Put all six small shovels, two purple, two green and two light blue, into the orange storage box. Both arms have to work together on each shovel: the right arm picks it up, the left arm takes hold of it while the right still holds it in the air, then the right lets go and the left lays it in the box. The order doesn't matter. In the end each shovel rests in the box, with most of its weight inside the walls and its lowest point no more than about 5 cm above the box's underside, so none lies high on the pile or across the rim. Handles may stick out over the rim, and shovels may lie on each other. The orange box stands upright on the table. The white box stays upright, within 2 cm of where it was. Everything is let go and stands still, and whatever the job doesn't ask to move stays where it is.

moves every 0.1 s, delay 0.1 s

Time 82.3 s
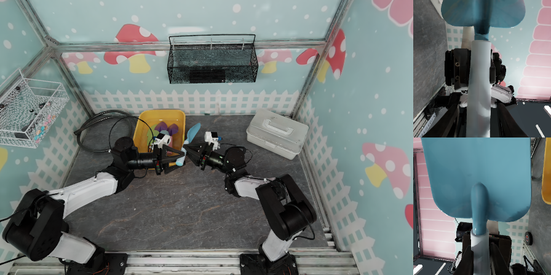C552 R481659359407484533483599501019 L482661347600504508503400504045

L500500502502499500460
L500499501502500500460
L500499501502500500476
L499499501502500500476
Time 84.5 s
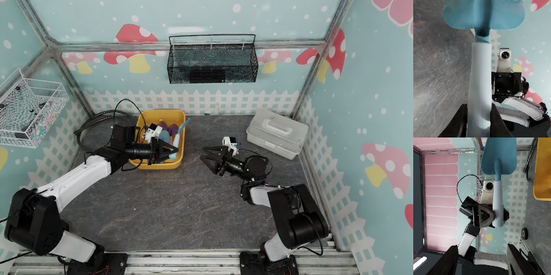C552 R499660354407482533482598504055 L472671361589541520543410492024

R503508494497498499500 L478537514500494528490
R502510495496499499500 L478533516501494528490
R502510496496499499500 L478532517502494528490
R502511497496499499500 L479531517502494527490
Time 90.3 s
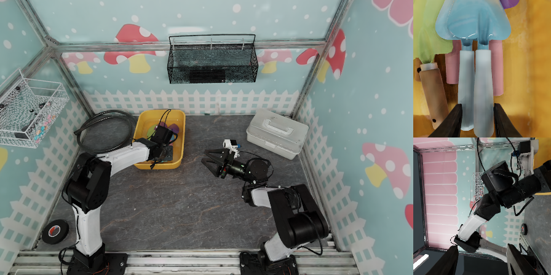C552 R499663352407483532482598501056 L450715386495588546600505501037

L502435483
L503433490503500497500
L501442492504499497500
L499457492503499497500
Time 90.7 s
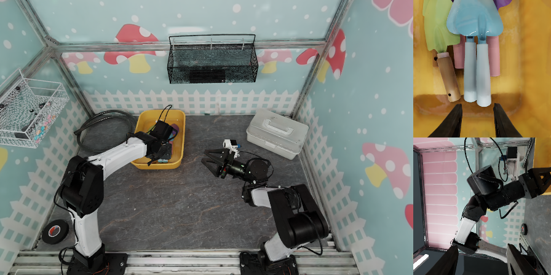C552 R499663352407483532482598501056 L450703383495589545600506499037

L499466493502499498500
L501468496503499497500
L502466499505499497500
L503467501506499496500
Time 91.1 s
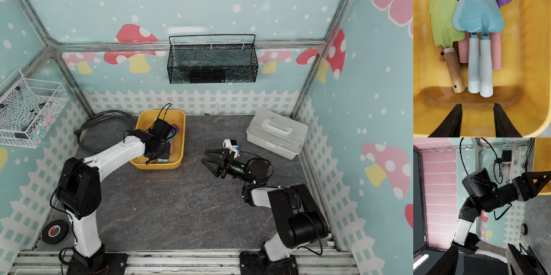C552 R499663352407483532482598501056 L449702381493591542600508499037

L503468501506499496500
L503468502506499496500
L503468502506499496500
L503468502506499496500
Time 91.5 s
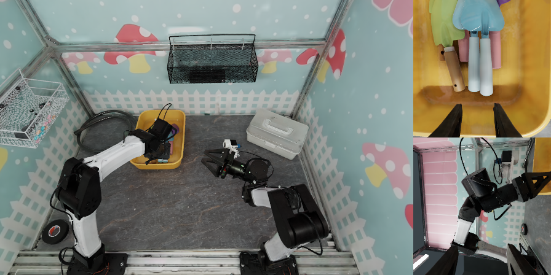C552 R499663352407483532482598501056 L449701381493591542600508499037

L503471502506499496500
L501482501504499498500
L500495500
L499504500
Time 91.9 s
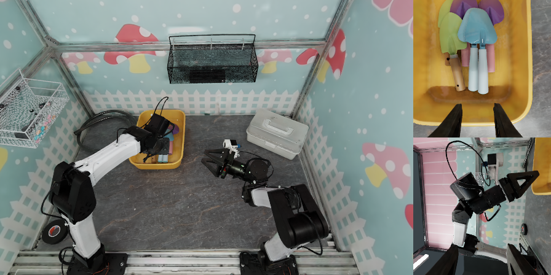C552 R499663352407483532482598501056 L450692381497588547600503500037

L499506500
L499505501
L500505501
L500504501
L500504501
L500504501
L500504501
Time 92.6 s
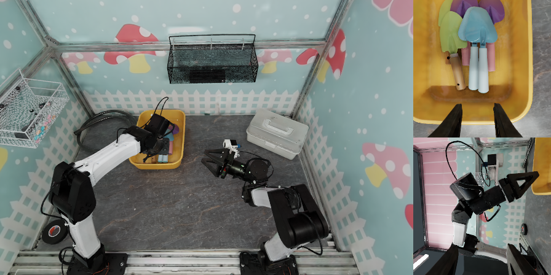C552 R499663352407483532482598501056 L450693381496588547600504500037

L500503501
hold
hold
hold
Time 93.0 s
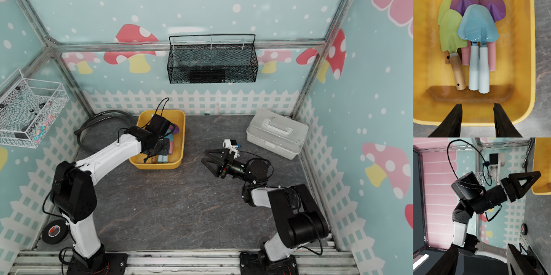C552 R499663352407483532482598501056 L450694381496589546600505500037

hold
hold
hold
hold
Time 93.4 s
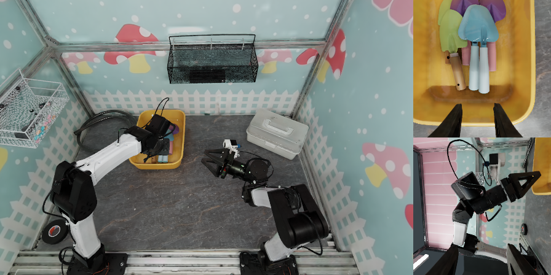C552 R499663352407483532482598501056 L450694381496589546600505500037

hold
hold
hold
hold
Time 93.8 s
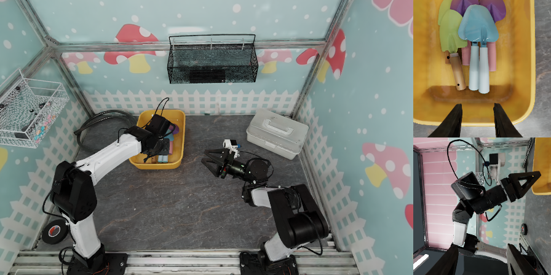C552 R499663352407483532482598501056 L450694381496589546600505500037

hold
hold
hold
hold
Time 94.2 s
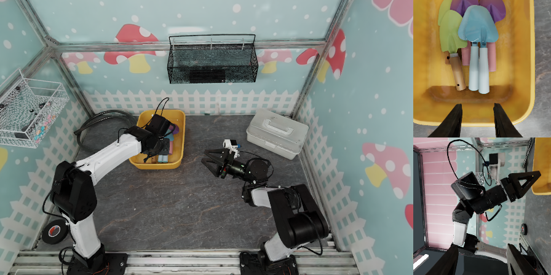C552 R499663352407483532482598501056 L450694381496588546600505500037

done
